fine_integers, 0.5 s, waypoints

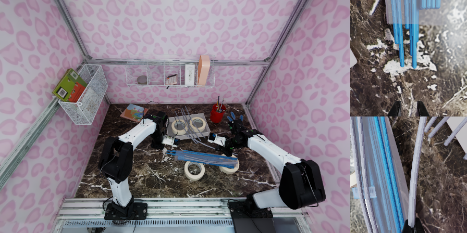R 284 -178 109, 18 44 -88, 93 -36 1, 2. L 307 141 100, -3 -14 -99, -98 18 1, 18. Camera -104 70 871, 64 -1 -77, -1 -100 0
28373,-17762,10925,-23129,-15975,-5898,225,30663,14056,9951,19419,-23167,1322,1772

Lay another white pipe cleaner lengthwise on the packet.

23923,-18440,9954,-20781,-17926,-5552,0,30670,14063,9965,19441,-23147,1301,1816
